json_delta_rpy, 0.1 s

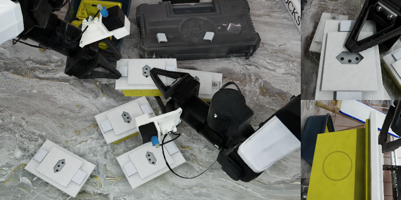R 321 -16 138, 71 70 -3, 2 3 100, 52. L 328 66 188, -2 -76 -65, -100 1 2, 43. Camera -110 3 746, 54 -1 -84, -1 -100 1

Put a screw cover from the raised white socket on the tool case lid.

{"right": {"grip": 0.13}, "left": {"position": {"x": -0.2, "y": -1.1, "z": -2.5}, "grip": 0.49}}
